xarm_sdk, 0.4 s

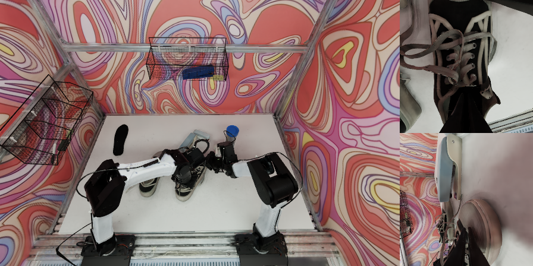R 364 -74 50, 41 72 -56, -20 -53 -83, 3. L 242 -2 63, 12 -6 -99, -43 -90 1, 6. Camera -118 -57 873, 63 -1 -78, -1 -100 0
right.set_servo_cartesian([363.9, -74.0, 49.7, -124.1, -4.3, -26.8])
right.set_gripper_position(26)
left.set_servo_cartesian([241.7, -1.7, 63.1, 179.6, -7.8, -25.2])
left.set_gripper_position(58)

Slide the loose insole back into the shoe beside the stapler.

right.set_servo_cartesian([350.4, -79.2, 23.6, -128.9, -1.4, -27.0])
left.set_servo_cartesian([248.8, -4.9, 51.7, 180.2, -9.0, -25.4])
left.set_gripper_position(0)
